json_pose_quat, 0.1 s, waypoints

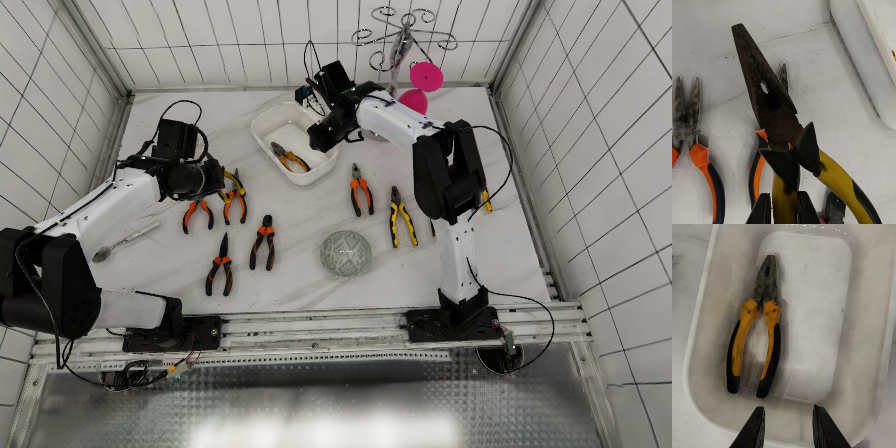R 437 -17 117, 32 40 -86, 70 -71 -7, 27. L 319 220 121, 49 -17 -85, 14 -95 26, 14. Camera -183 -34 845, 47 -2 -88, -4 -100 1
{"right": {"position": [0.437, -0.017, 0.117], "rotation": [0.130, -0.897, -0.356, -0.229], "gripper": 0.027}, "left": {"position": [0.319, 0.220, 0.121], "rotation": [0.112, 0.957, 0.100, 0.247], "gripper": 0.014}}

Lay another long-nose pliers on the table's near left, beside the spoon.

{"right": {"position": [0.444, 0.000, 0.106], "rotation": [0.164, -0.874, -0.413, -0.198], "gripper": 0.028}, "left": {"position": [0.223, 0.288, 0.103], "rotation": [0.157, 0.957, -0.066, 0.233], "gripper": 0.000}}
